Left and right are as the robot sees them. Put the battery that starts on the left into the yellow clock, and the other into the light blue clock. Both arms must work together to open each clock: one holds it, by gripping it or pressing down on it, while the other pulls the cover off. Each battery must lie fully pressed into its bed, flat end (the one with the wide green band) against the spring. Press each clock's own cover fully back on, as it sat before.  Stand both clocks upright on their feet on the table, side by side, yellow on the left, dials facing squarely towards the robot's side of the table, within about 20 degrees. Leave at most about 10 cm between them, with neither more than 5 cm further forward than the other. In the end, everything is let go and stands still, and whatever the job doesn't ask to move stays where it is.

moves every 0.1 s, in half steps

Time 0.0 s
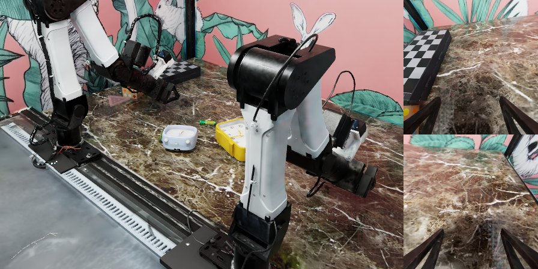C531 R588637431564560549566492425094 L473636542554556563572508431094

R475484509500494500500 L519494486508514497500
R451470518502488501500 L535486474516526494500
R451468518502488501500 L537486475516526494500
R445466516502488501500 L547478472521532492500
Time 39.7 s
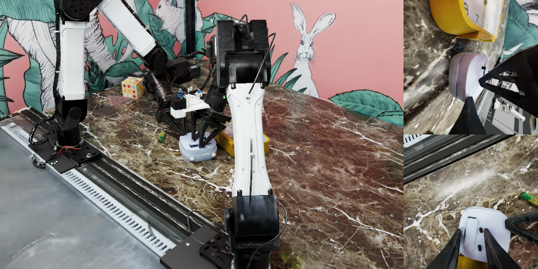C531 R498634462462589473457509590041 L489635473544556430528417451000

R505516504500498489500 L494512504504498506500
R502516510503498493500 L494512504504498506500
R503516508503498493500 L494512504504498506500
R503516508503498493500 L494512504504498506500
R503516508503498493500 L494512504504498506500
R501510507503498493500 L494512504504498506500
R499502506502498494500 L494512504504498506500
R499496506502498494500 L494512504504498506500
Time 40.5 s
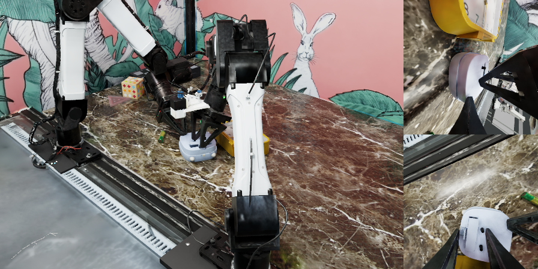C531 R499634462463589473456509590043 L489635473544556430528417451000

R498488506502498494500 L494512504504498506500
R496482505 L494512504504498506500
R494476504 L494512504504498506500
R500476500514510504500 L494512504504498506500
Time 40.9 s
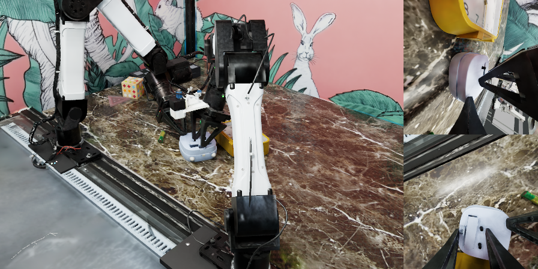C531 R499634462466590474455509589043 L489635473544556430528417451000

R503474497526516511500 L494512504504498506500
R502474496526516511500 L494512504504498506500
R504472502530520515500 L494512504503498508500
R507470503534524517500 L494512504503498508500
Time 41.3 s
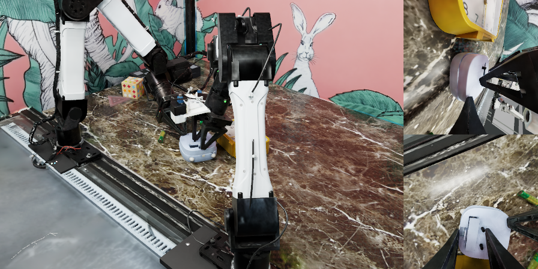C531 R499635461461591487460496591043 L489635473544556430528417451000

R507468503529522514500 L494512504504498506500
R507468503518516508495 L494512504504498506500
R504470506508510506495 L494512504504498506500
R504472506507508505495 L494512504504498506500
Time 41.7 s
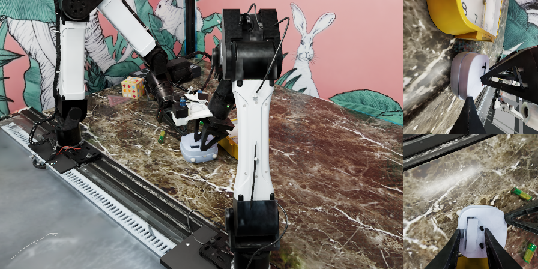C531 R499635461458591496465488593039 L489635473544556430527417451000

R505474504505506504495 L492512503503498508500
R504474502505506504495 L492510503504500506500
R504474500505506504495 L492510503504500506500
R505474498503506503500 L494510504504500506500
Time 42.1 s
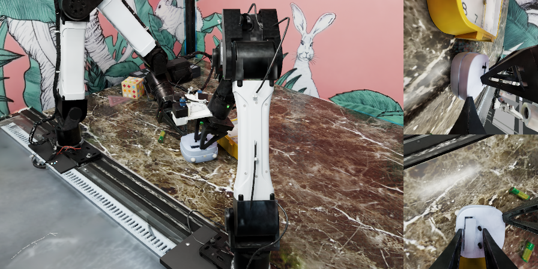C531 R499635462458590498466486593033 L489635473544556430527417451000

R505474498503504503500 L494510504504500506500
R506474496 L494510504504500506500
R506476496 L494510504504500506500
R505476498 L494510504504500506500
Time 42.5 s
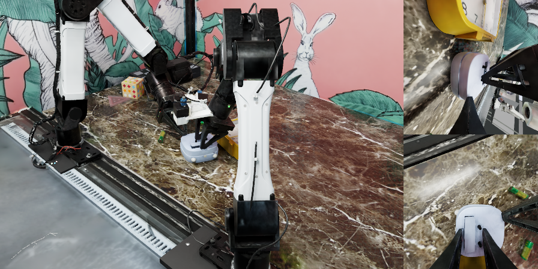C531 R500634462457590499467485593032 L489635473544556430527417451000

R502478496 L494510504504500506500
R492488499 L494510504504500506500
R489498500 L494510504504500506500
R490500502 L494510504504500506500
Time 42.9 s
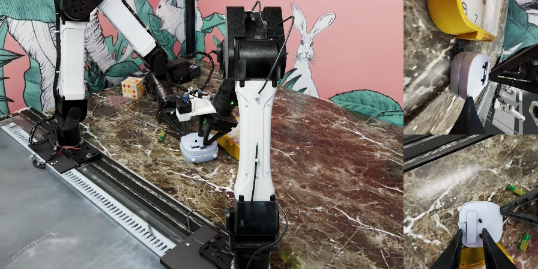C531 R502632461457590500468485594032 L489635473544556430527417451000

R492500503 L494510504504500506500
R492500503 L494510504504500506500
R492500503 L494510504504500506500
R492500503 L494510504504500506500
R494500504 L494510504504500506500
R496500505 L494510504504500506500
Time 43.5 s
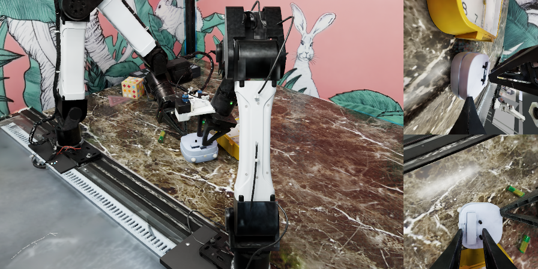C531 R501632461457590499468485594032 L489635473544556430528417451000

R498500506 L494510504504500506500
R498502504 L494510504504500506500
L494510504504500506500
R499504502 L494510504504500506500
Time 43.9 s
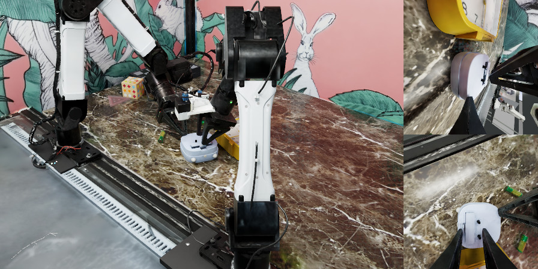C531 R501631461456590500468485594032 L489635473544556430528417451000

R500504500 L494510504504500506500
R500504500 L494510504504500506500
R500504500 L494510504504500506500
R500504500 L494510504504500506500
R500504500 L494510504504500506500
L494510504504500506500
L494510504504500506500
L494510504504500506500
L494510504504500506500
R502508496498500499500 L494510504504500506500
R502514490496498498500 L494510504504500506500
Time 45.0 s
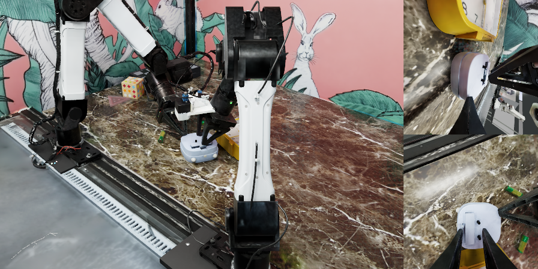C531 R501632461456590500468485594032 L489635473544556430528417451000

R503520488494498499500 L494510504504500506500
R504524486492498499500 L494510504504500506500
R504522486492500499500 L494510504504500506500
R506522487493500497500 L494510504504500506500
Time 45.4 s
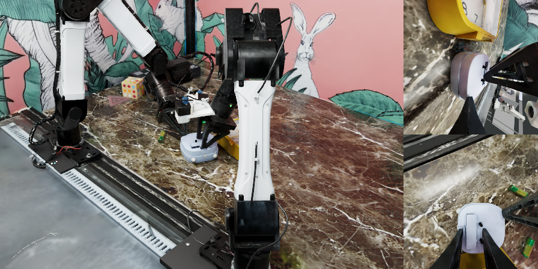C531 R501634461456590498468487594032 L489635473544556430528417451000

R507522488493500497500 L494510504504500506500
R507522488493498497500 L494510504504500506500
R507522488493498497500 L494510504504500506500
R509518489493500495500 L494510504504500506500
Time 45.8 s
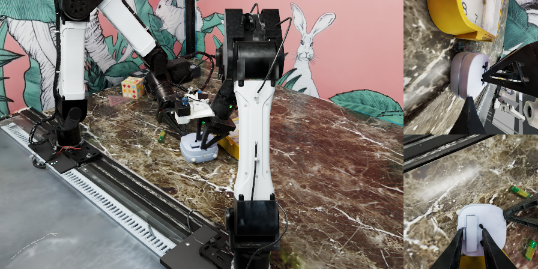C531 R500635461456590497468487594032 L489635473544556430527417451000

R509518489493500495500 L494510504504500506500
R509518489493500495500 L494510504504500506500
R509518489495498496500 L494510504504500506500
R509518489495498496500 L495510502504500506500
R509516489495500496500 L494510504504500506500
R508514491495500496500 L494510504504500506500
R508514491495500496495 L494510504504500506500
R507514490495500496495 L494510504504500506500
R507514490495500496495 L494510504504500506500
R507514490495498496495 L494510504506500507500
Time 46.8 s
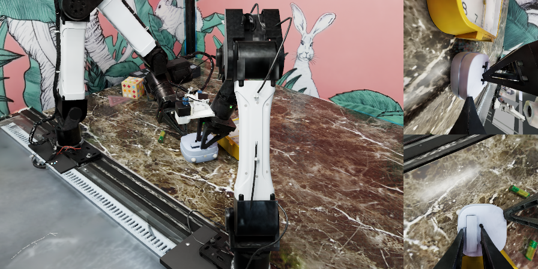C531 R500635461455589497469488594026 L489635473544556430528417451000

R506512492497498497495 L494510504504500506500
R507510494498498495495 L494510504504500506500
R508510492498500495495 L494510504504500506500
R508510492495500496495 L494510504504500506500
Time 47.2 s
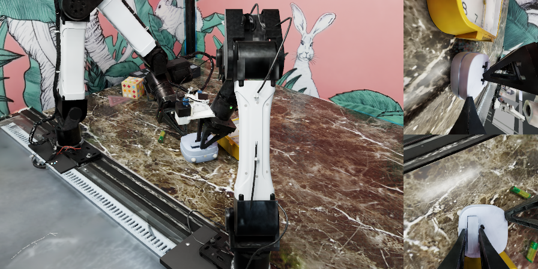C531 R500635460455589496468488594020 L489635473544556430528417451000

R507510494498500495495 L494510504504500506500
R506510496498500495495 L494510504506500507500
R506510496498500495495 L494510504506500507500
R506510496498500495495 L494510504504500506500
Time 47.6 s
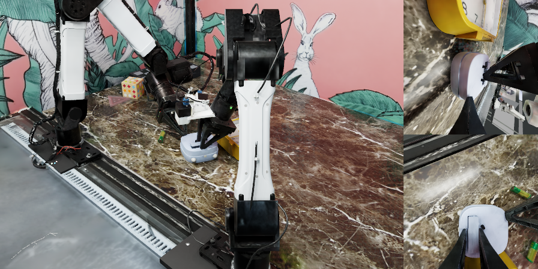C531 R500635460455589496468488594019 L489635473544556430528417451000

R506510496498500495509 L494510504504500506500
R506510496 L494510504504500506500
R506510496 L494510504504500506500
R506510496 L494510504504500506500
R506510496 L494510504504500506500
R506510496 L494510504504500506500
R506510496 L494510504504500506500
R506510496 L494510504504500506500
R506510496 L494510504506500507500
R506510496 L494510504504500506500
R506510496 L494510504504500506500
R506510496 L494510504504500506500
R506510496 L494510504504500506500
R503498497501500498500 L494510504504500506500
R500488500502500501500 L494510504504500506500
R500482500504500500500 L494510504504500506500
R500474500506500501500 L494510504504500506500
R500466500509500499500 L494510504504500506500
R501460498511500500500 L494510504504500506500
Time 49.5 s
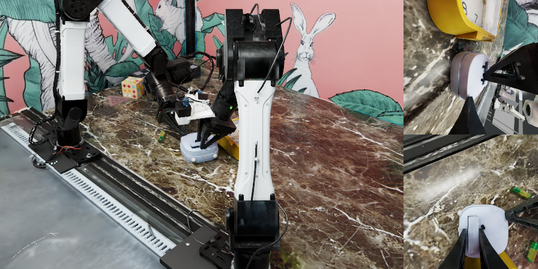C531 R500635460455589496468488594020 L489635473544556430528417451000

R500450500515500500500 L494510504504500506500
R500438500517500501500 L494510504504500506500
R500428500520500500500 L497506501503500503500
R500420500520500500500 L500500500500500500500
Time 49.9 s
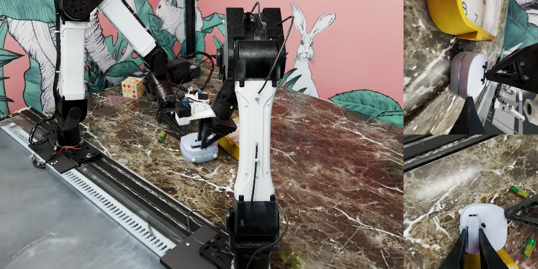C531 R501633460456590499468485593020 L489635473544556430528417451000

R497420501519500502500 L500492500503500497500
R495424507520500504500 L499484502504500495500
R501434487515504504500 L499474502507500490500
R508444466511510505500 L499462502508500486500
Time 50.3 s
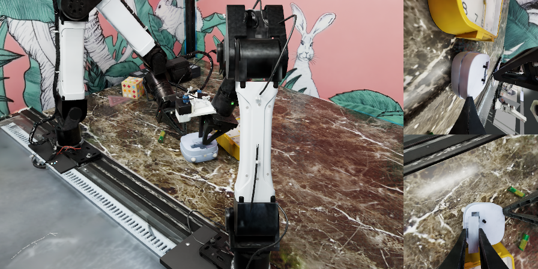C531 R502631457458591500467485593020 L488635473544558431528419449000

R514448452508514506500 L502450501510500482500
R518448453510518507500 L510434498504502476500
R522450459511520505500 L516424494502502470500
R520454463511522505500 L517426492497504471500
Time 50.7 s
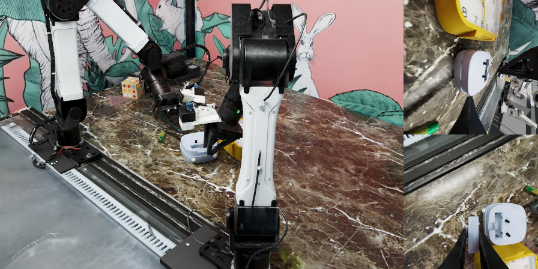C531 R505630445458591498473489596020 L487633474545563437527423443000

R519456465511522505500 L523430508505506474508
R520458463509522504500 L532432527512506472508
R522460464509522504500 L542436544522508470510
R521462461509522504500 L548438555529510467505
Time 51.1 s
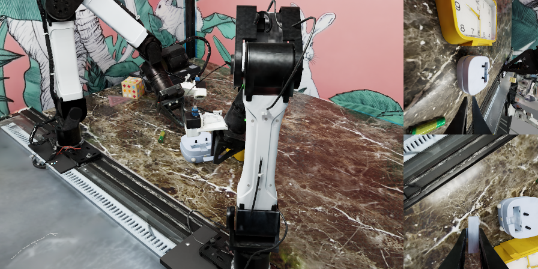C531 R509630436458591499481492598020 L489631479547567442523428435009

R520464459509522504500 L546452555536512467508
R519464456507520503500 L545466552539512471506
R512464477509516504500 L545474552541512470508
R505464493509510504500 L549476558544512469506
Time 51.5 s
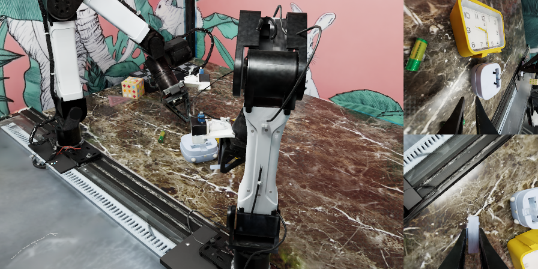C531 R512630428459591501489494599020 L491633487547576455517442420019

R499466508511508505500 L556472561545514465508
R496466509511506505500 L560470563548514464506
R496466509511506505500 L562472564549514462509
R496464509511506505500 L564472564549514462506
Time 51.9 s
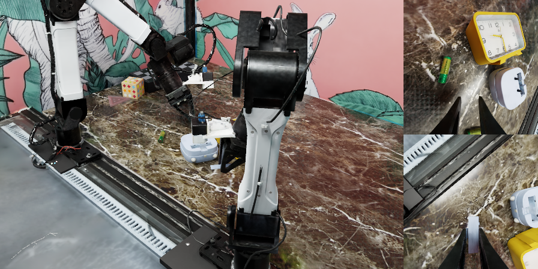C531 R512629428459591502490493599020 L495636496550582472509463408029

R496468509509504504500 L555468543534512467500
R494476508507504505500 L549474534530514470500
R495484511505502504500 L543478527528514471500
R495488511505502504500 L542480524528514471500
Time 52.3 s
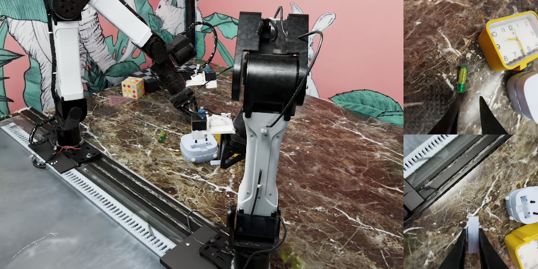C531 R512627428458591505492491599020 L497639502554583485505480402030

R497492507 L541474516520512474500
R498494506 L543470512516512472500
R500498504 L544468510514512471500
L541470507514512473500
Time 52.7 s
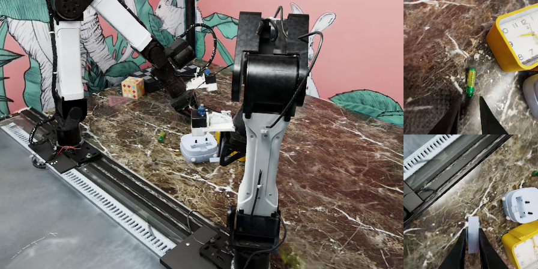C531 R512626429457590506492489599020 L498641506555583493503490401030

L539472506513512475500
L541470505514512473500
L541470505514514473500
L541466500508512475500
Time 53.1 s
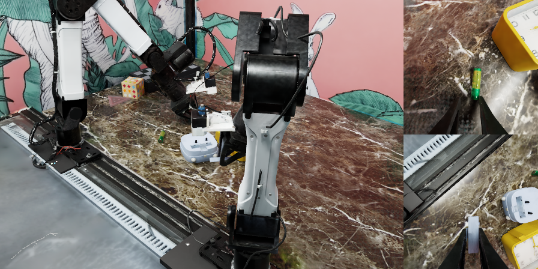C531 R512626429457590506492489599020 L499644508557582499502497400030

L540460498506512476500
L540456493501512477500
L537458490499512478500
L535458489496512479500
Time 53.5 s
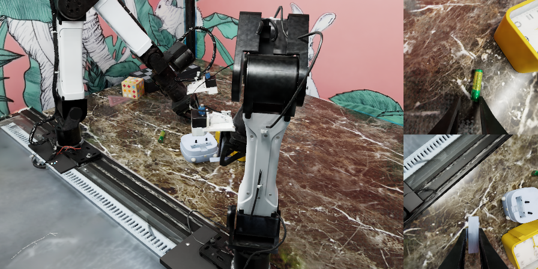C531 R512626429457590506492489599020 L499644509558582501501500400030

L533460488496512479500
L532462487495510481500
L527464488496510483500
L522470490497508486500
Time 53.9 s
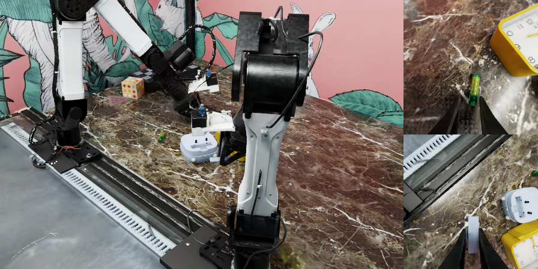C531 R512626429457590507492489599020 L502642508561579498498499400030

L516474494498506490500
L513478499499502491500
L508484501
L502496501
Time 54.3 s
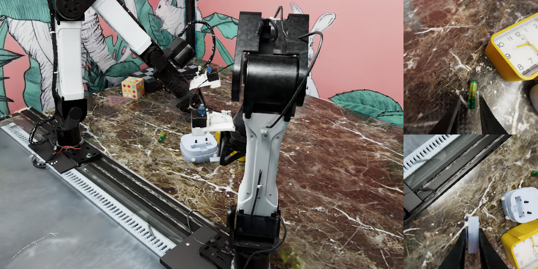C531 R512626429457590507492489599020 L504639507565576496496499400030

hold
L497504501
L497504501
L497504501
L497504501
L497504501
L497504501
L497504501
L497504501
L496502498499508502500
L494502498501516503500
L495502496499522502500
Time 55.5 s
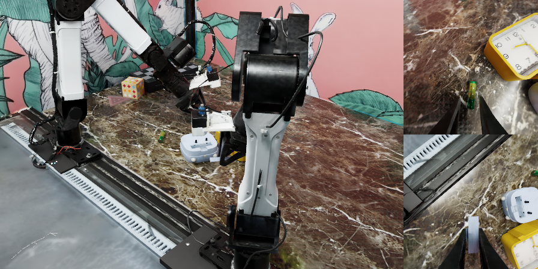C531 R512626429457590507492489599020 L504638507565575495493500400030

L494502493499528502500
L493506495498522504500
L492514492496516505500
L491526490495510507500
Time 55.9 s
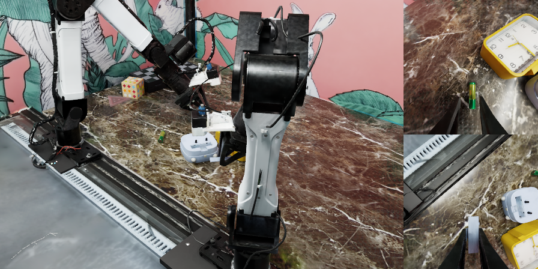C531 R512626429457590507492489599020 L504637507566575491485501401030

L491534492495506507500
L492536494496506505500
L493530495496504505500
L492530494497504503500
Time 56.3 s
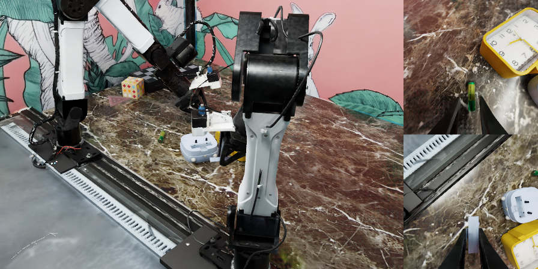C531 R512626429457590507492489599020 L505639507565575490484501401030

L492534494497504503500
L490538493497504503500
L488540493496504505500
L488534493494504504500
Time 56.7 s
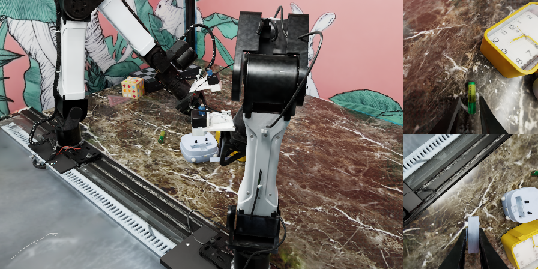C531 R512626429457590507492489599020 L505641507565575490484501401030

L490526493497504503500
L490522493497504503500
L488522493496504505500
L488522493496504505500
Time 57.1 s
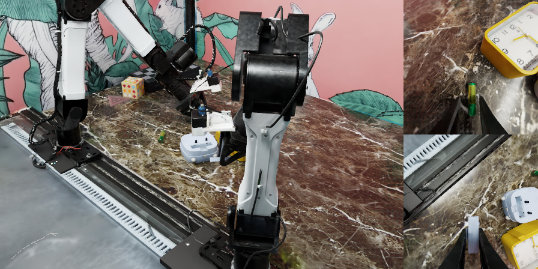C531 R512626429457590507492489599020 L505642507565575490483501401030

L488524493494502504500
L487520494496502505495
L491514496497502503495
L496504498497502501494
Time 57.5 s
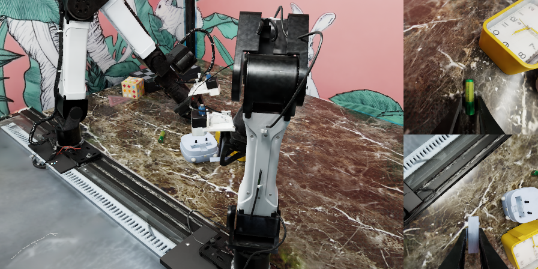C531 R512626429457590507492489599020 L503644506564576488482499402026

L499502497499500502494
L498502499499500502494
L498502499499500502494
L498500499499500502494
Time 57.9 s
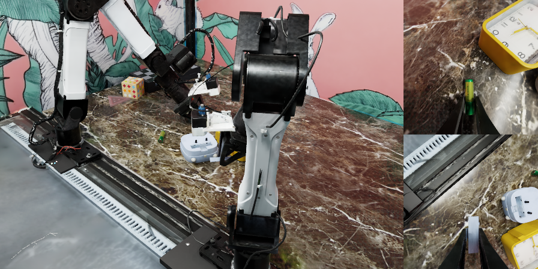C531 R512626429457590507492489599020 L503644506564576487482499402017

L498500499499500502494
L500500500500500500494
L502500501500500500495
L502498501500500500495
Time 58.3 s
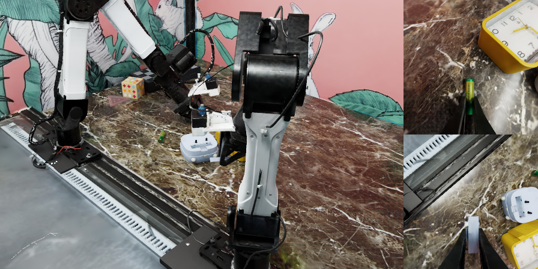C531 R512626429457590507492489599020 L503644506564576487482498402013

L500500500500500500495
L502500501500500500507
hold
hold
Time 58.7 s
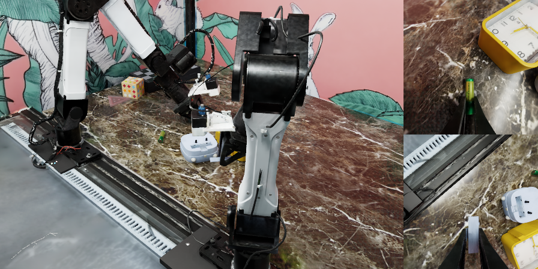C531 R512626429457590507492489599020 L503644506564576487482498402013

hold
L500474500
L500450500
L498422475499490506500
L496398453502480512500
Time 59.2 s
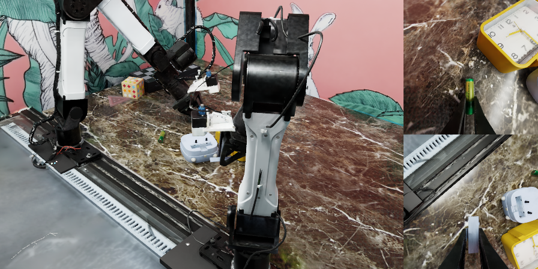C531 R512626429457590507492489599020 L502640504561578487483496401013

L495396430503470519500
L489412419501464524500
L477444427499458528500
L469464435498456530500
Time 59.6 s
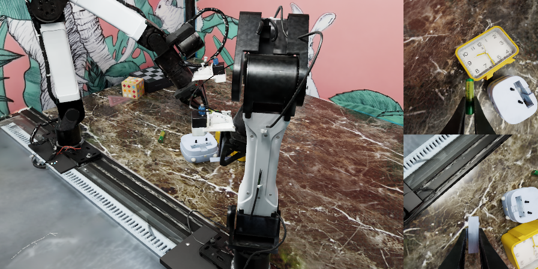C531 R512626429457590507492489599020 L503627488554583492492496400013

L470472452500458526500
L475470452502458520500
L479466447503458519500
L482468451505462513500
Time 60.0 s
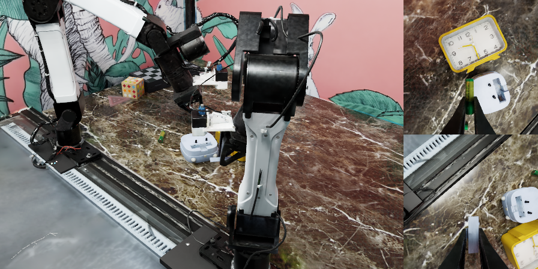C531 R512626429457590507492489599020 L500625476543590497505495400013

L485474450505462513500
L483488458505462513500
L486496461504462515500
L489498480506470511500
